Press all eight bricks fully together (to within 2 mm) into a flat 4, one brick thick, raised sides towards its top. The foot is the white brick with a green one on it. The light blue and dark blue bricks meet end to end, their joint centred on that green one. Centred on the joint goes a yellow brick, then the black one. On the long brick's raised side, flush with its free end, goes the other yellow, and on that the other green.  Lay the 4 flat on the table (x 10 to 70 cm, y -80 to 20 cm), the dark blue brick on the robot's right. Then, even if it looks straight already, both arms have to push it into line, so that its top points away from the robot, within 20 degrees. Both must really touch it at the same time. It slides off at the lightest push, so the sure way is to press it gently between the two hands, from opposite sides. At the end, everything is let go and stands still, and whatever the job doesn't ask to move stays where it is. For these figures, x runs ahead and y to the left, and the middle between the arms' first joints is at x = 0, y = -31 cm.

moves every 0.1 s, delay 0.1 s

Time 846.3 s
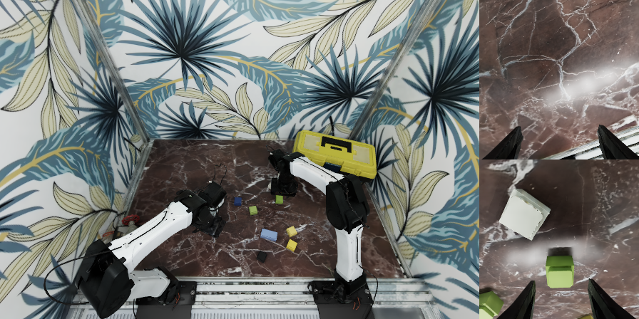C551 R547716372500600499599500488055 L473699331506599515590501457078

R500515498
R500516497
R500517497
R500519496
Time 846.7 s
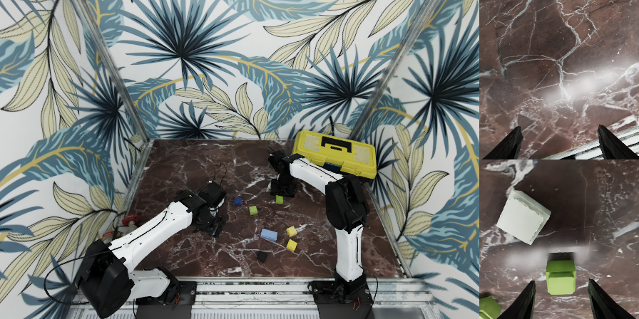C551 R547718372500600500599500488055 L473699331506599515590501457078

R501518496497499499500
R501516496497499499500
R501515496497499499500
R501515495496499499500
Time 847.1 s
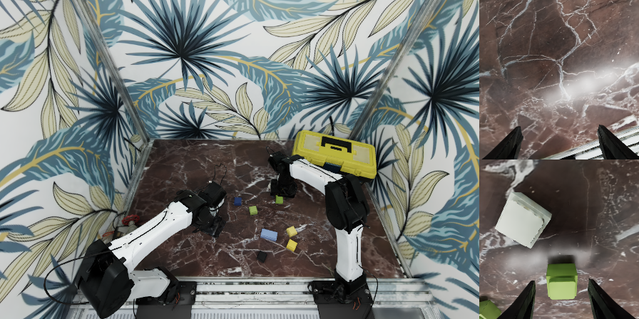C551 R547719372499600501599501488055 L473699331506599515590501457078

R501515494496499499500
R501514494496499499500
R502514494496499499500
R501511496497499499500
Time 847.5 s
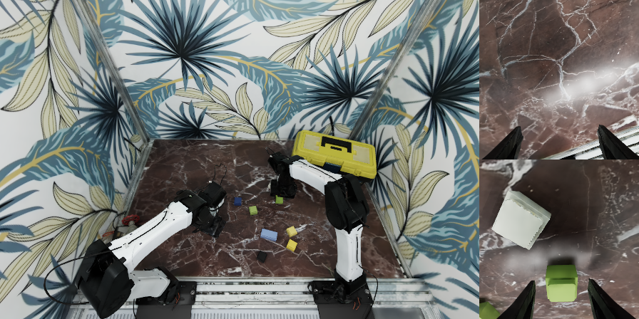C551 R547720372500600500599500488055 L473699331506599515590501457078

R500507497
R499502499499499500460
R499500500500499501460
R499500500500499501478
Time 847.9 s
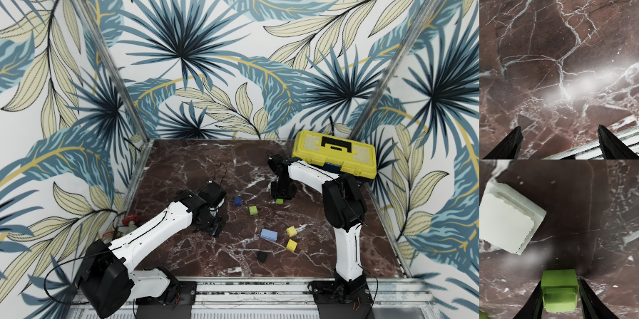C551 R547722371501600498599499488031 L473699331506599515590501457078

R500500500500500500484
R500500500500500500484
R500500500500500500484
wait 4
R503491492500505500490
R506481485500510501490
R509474472500513501490
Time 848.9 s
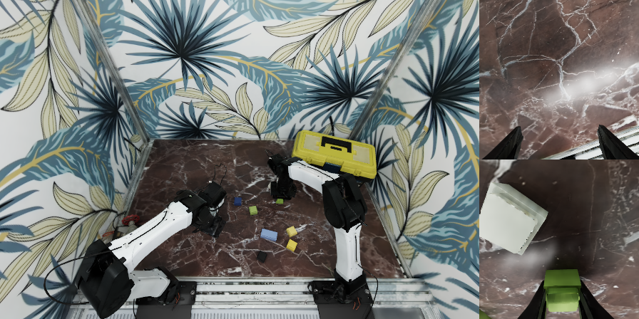C551 R547722370500600498599500487031 L473699331506599515590501457078

R510468465501515501490
R508465467503514502490
R505467465503514502490
R505473462503513502490
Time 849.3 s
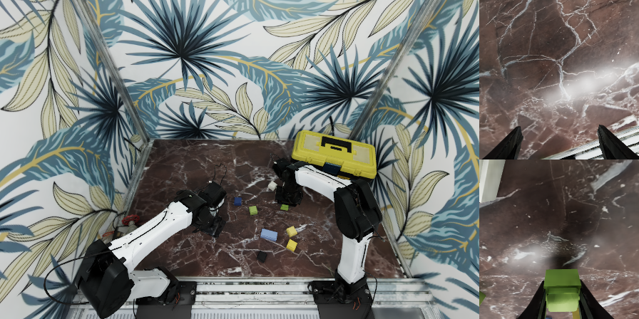C551 R551716360500600497597499476031 L473699331506599515590501457078

R507477457502514501490
R504482470502511501490
R504483472502511502490
R504485469503512502490
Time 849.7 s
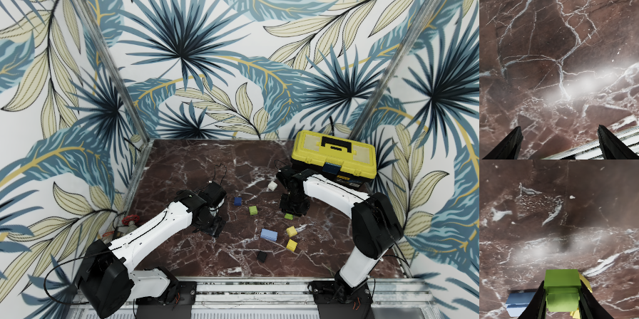C551 R553712347499600498594500466031 L473699331506599515590501457078

R506485459502513501490
R503484472503511502490
R503486472503512502490
R504490467502513501490
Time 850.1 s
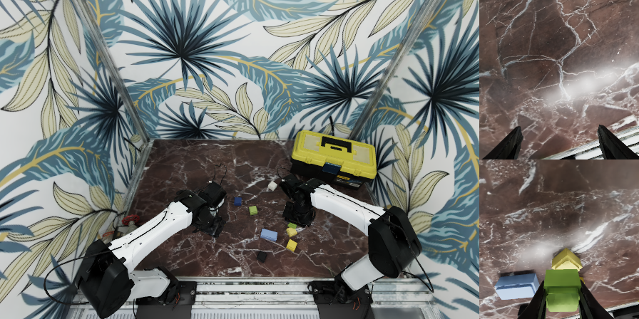C551 R554709337498600499591501458031 L473699331506599515590501457078

R505492460502513501490
R500491465503511501490
R497493472502509501490
R497495482501507500490
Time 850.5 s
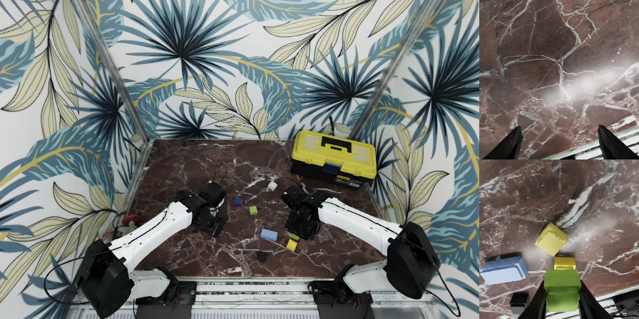C551 R554708326497600499588502453031 L473699331506599515590501457078

R500501490501506499490
R501505495502505500490
R501504497502504500490
R498504499503503501490
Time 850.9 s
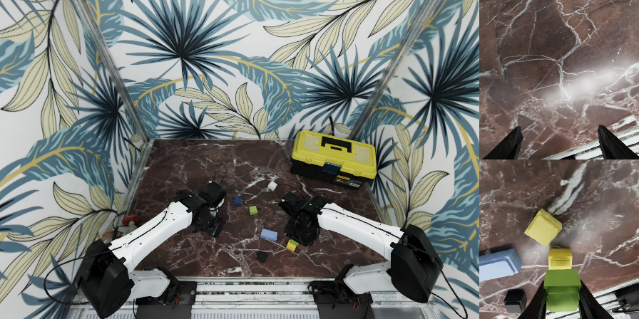C551 R554711321499600497587500450031 L473699331506599515590501457078

R496503502504503501490
R497504501503502501490
R497504501503502501490
R497505501503502500490
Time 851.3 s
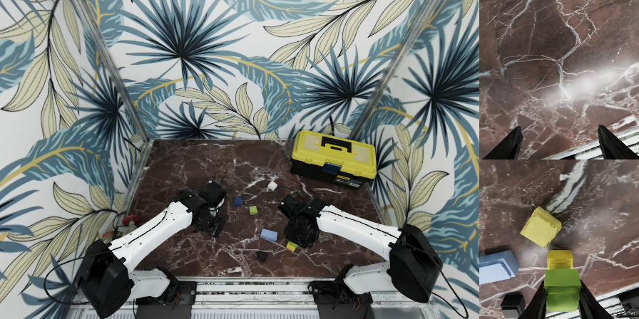C551 R553713321498600499587501450031 L473699331506599515590501457078

R498504500502502500490
R498503500502502500490
R498503501502503500490
R498502501502502500490
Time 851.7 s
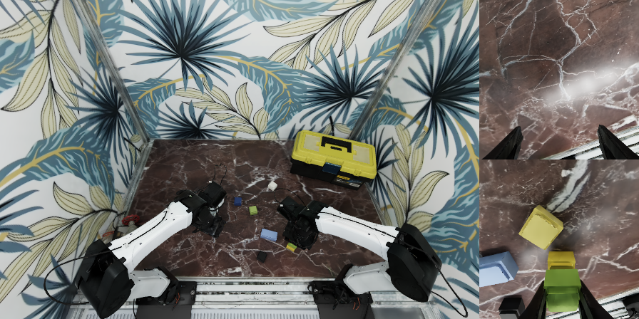C551 R553714320497600499587502450031 L473699331506599515590501457078

hold
hold
hold
hold
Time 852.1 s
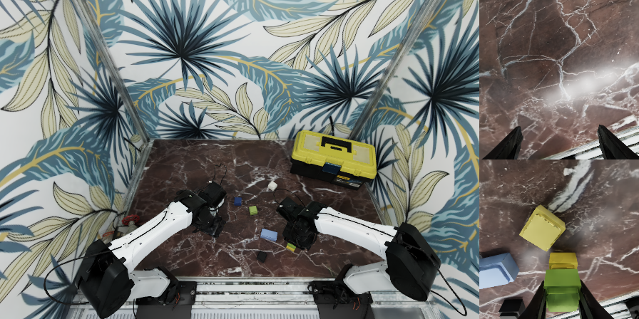C551 R552715320497600499586502450031 L473699331506599515590501457078

R501498500
R501498501
R501498501
R501498501
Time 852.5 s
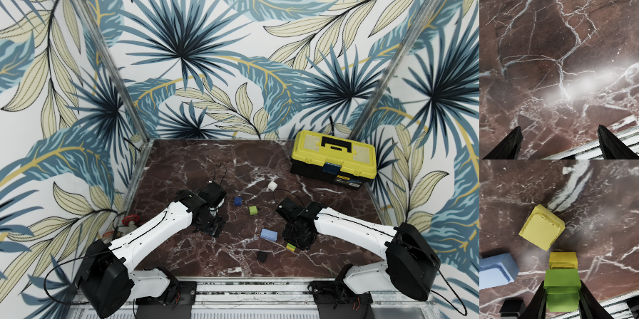C551 R552715320497600499586502449031 L473699331506599515590501457078

R501498501
hold
hold
hold
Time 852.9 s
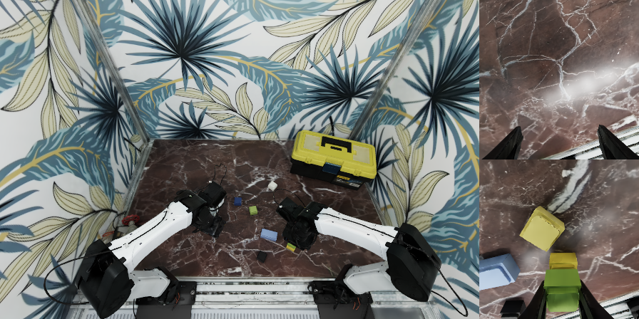C551 R552715321497600501586503448031 L473699331506599515590501457078

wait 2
R501502499
R501503499498500498490
R501503499
R500503499
R500502500
R500502500
R500502500
R500502500
hold
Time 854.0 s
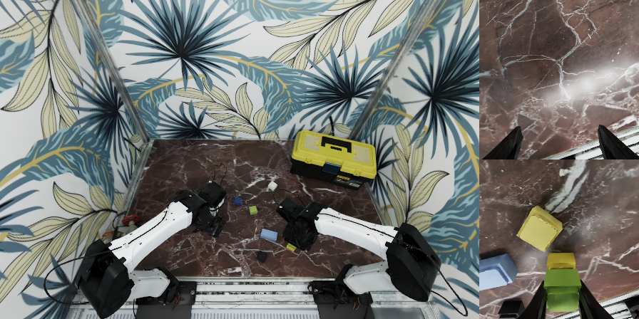C551 R553715320499600499586501448031 L473699331506599515590501457078

hold
R498499502
R498499502
R498499502
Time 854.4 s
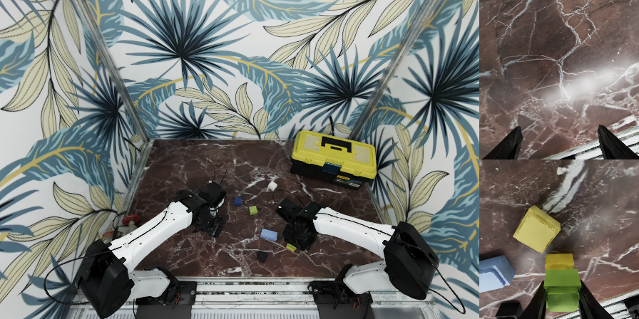C551 R553716320499600499586500448031 L473699331506599515590501457078

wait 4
R500502499
R501505499499500499490
R502506498498500498490
R502507498498500498490
R502507498498500498490
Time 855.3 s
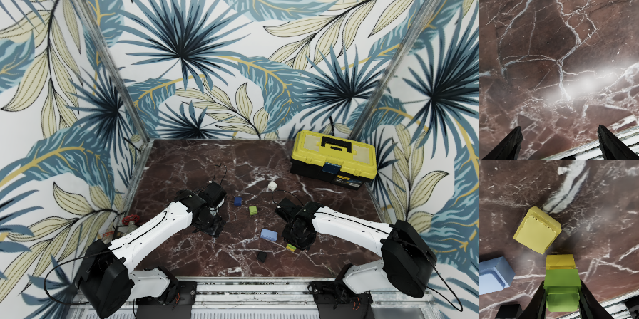C551 R553716320501600497586498448031 L473699331506599515590501457078

R503508497497500497490
R504510496496500496490
R505511495496500496490
R505511495497500497490
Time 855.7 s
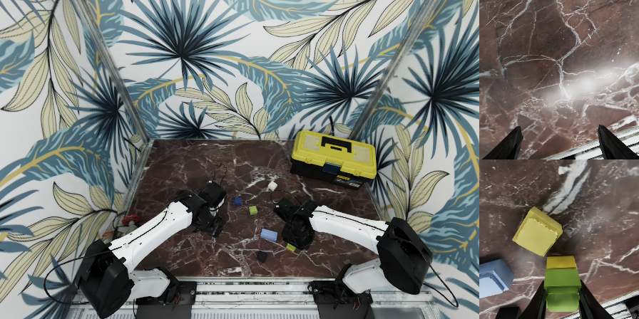C551 R553717320502600496586496449031 L473699331506599515590501457078

R505510494497500497490
R505510494497500497490
R505509494497500497490
R504506496499500499490
R503503497500500500490
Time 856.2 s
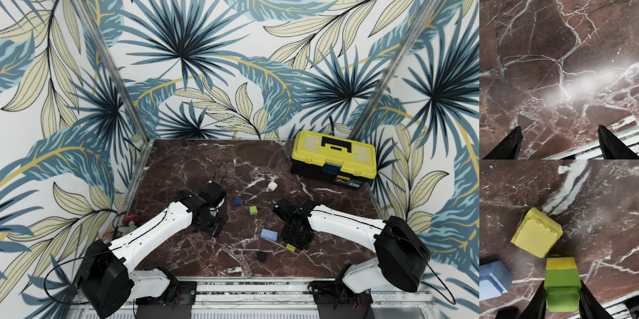C551 R553717320503600495586495449031 L473699331506599515590501457078

R503503497
R503503497
R503503497
R503503497
R503503497
R503503497
R503503497
R503502497
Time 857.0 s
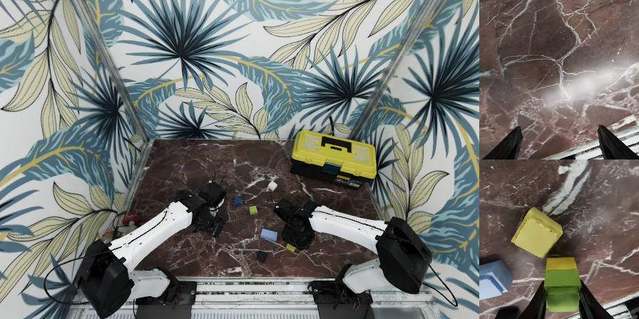C551 R553717320502600497586497449031 L473699331506599515590501457078

R503502497
R502502497
R503502497
R503502497
R503502497
R501495498501500501490
R500488500503500503490
R498479501503495503490
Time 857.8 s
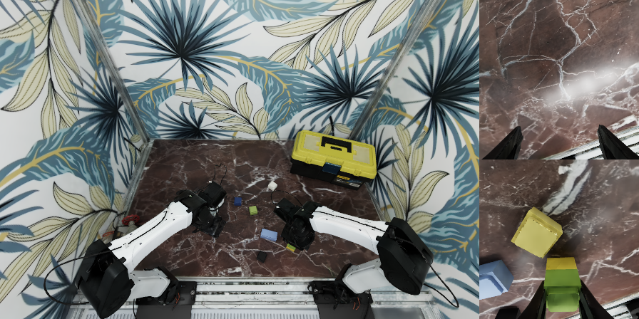C551 R553717320501600497586497448031 L473699331506599515590501457078

R495470504502490502490
R484462512502485502490
R473456520502482502490
R465462524502481502490
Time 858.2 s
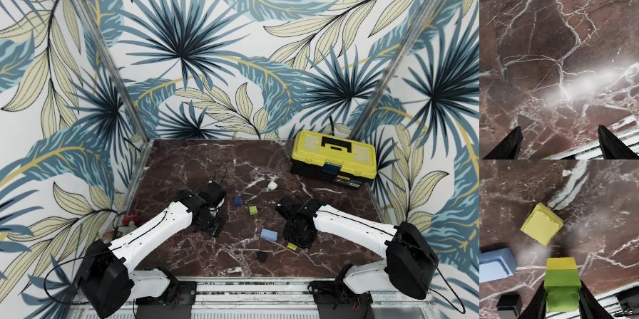C551 R551711321500600498589499455031 L473699331506599515590501457078

R465473523500481500490
R474483516500485499490
R477488515500490499490
R478491514501494500490
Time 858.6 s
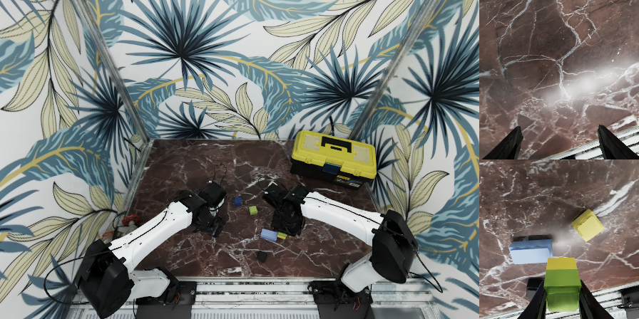C551 R541704328501600498595499469031 L473699331506599515590501457078

R481491513501496501490
R486497509501497502490
R490501505502497502490
R491501504502497502490
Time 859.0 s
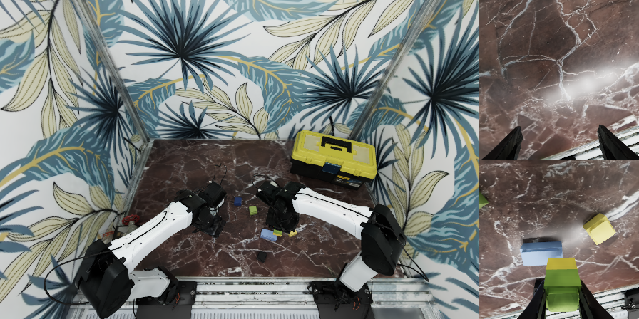C551 R538705330502600498596497471031 L473699331506599515590501457078

R491504503502498502490
R492506503501498502490
R493506503501498502490
R491506502501499502490
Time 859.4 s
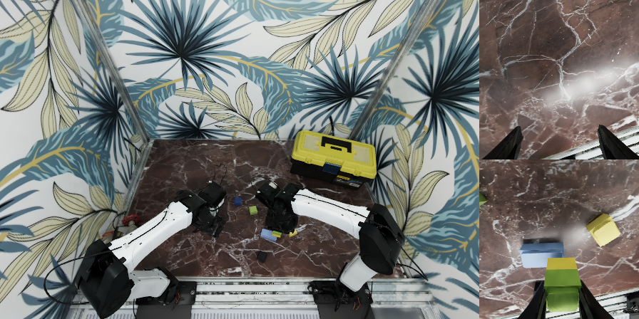C551 R538707330502600498596497472031 L473699331506599515590501457078

R490505502502499503490
R490503502502499503490
R491502503502499503490
R491502503502500503490
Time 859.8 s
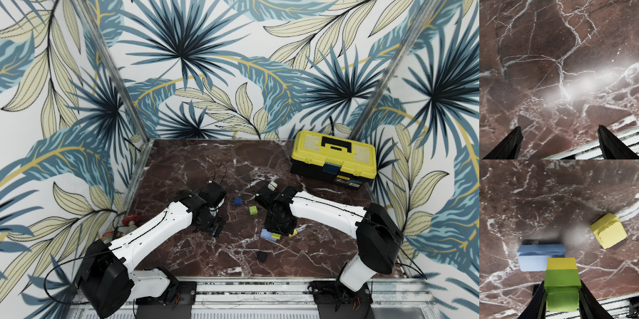C551 R537710329502600498596497473031 L473699331506599515590501457078

R491501503
R492499503
R492497504
R493497504
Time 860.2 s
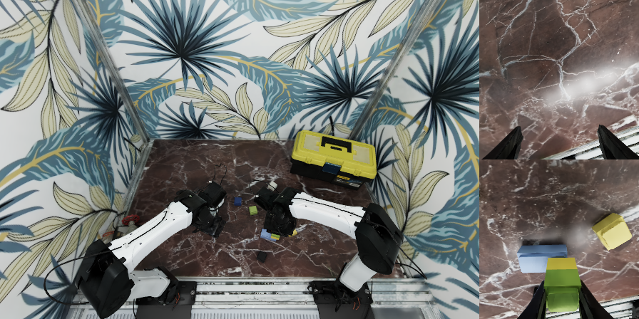C551 R537710329502600498596498473031 L473699331506599515590501457078

R493497504
R493497504
R494497504
R494496503
R495496503
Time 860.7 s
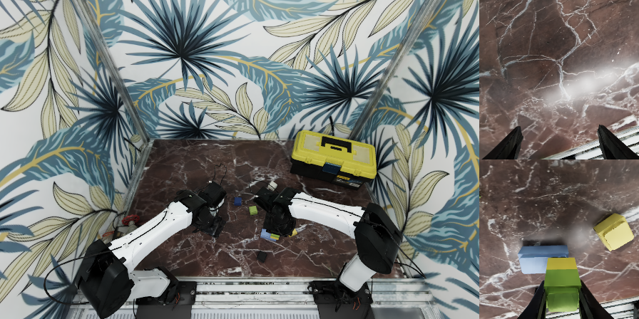C551 R536711329501600498596498473031 L473699331506599515590501457078

R495496503
R497498502
hold
hold
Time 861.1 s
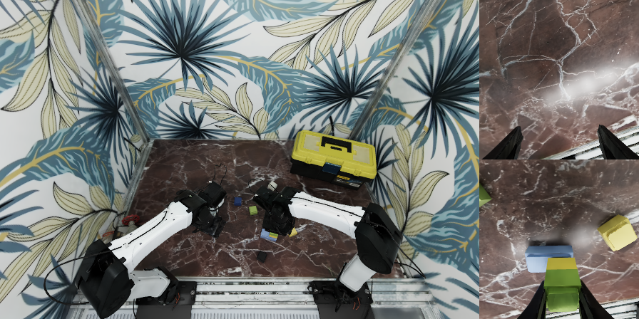C551 R535710330500600500596500473031 L473699331506599515590501457078

hold
R500502499499499499490
R499504499
R499503499
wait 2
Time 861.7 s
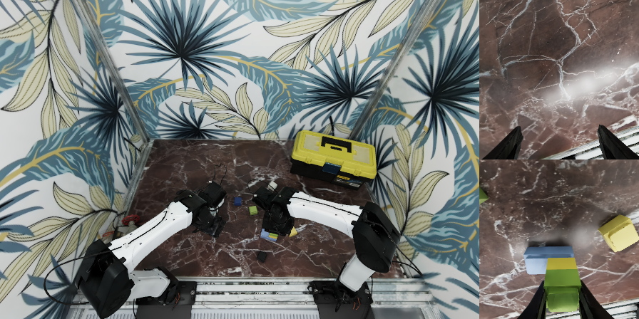C551 R535711330501600499596499473031 L473699331506599515590501457078

hold
R500502500499500499490
R501504499498500498490
R501506499498500498490
R503506498498500498490
R503506498498500498490
